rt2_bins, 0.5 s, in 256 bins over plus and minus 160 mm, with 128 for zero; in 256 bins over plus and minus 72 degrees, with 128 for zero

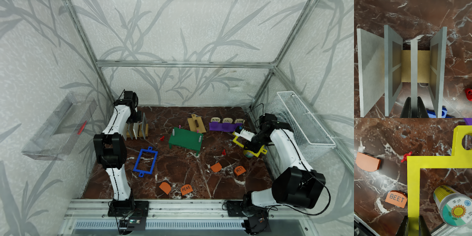R 271 -328 168, 16 17 -97, 74 -67 0, 12. L 462 326 165, 35 9 -93, 8 -99 -7, 6. Camera -115 62 886, 64 -1 -77, 0 -100 1

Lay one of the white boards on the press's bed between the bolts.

0 128 128 128 128 128 128 255 74 95 181 110 93 152 255
